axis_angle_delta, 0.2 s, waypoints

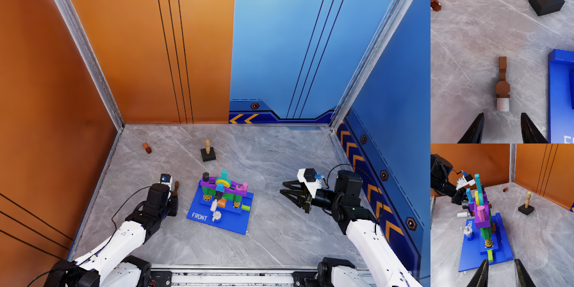R 246 -180 203, 45 86 -24, 88 -47 -1, 26. L 277 238 70, 71 -6 -70, -10 -99 -1, 43. Camera -135 49 872, 66 1 -75, 1 -100 -1

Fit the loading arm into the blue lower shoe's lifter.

right position: 0.0 0.0 0.0; rotation: 0.05 0.89 0.46 0.1
left position: 1.3 -0.4 -0.3; rotation: -0.51 -0.82 -0.24 1.8; gripper: 5.0
